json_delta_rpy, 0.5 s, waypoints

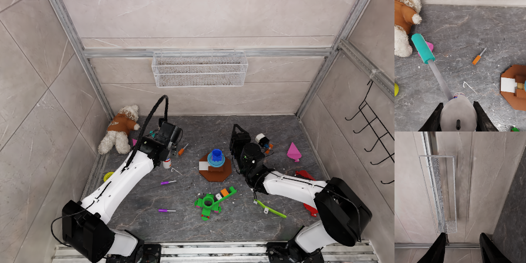R 409 -99 265, 100 10 -1, 0 -1 -100, 43. L 344 193 231, 61 9 -78, 9 -99 -5, 36. Camera -122 67 897, 64 -1 -77, -1 -100 0

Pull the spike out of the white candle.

{"right": {"position": {"x": -0.1, "y": -0.2, "z": 0.7}, "rotation": {"roll": 0.2, "pitch": -0.2, "yaw": 0.4}, "grip": 0.44}, "left": {"position": {"x": 19.6, "y": -87.3, "z": 33.1}, "rotation": {"roll": -2.8, "pitch": -4.7, "yaw": -28.3}, "grip": 0.23}}
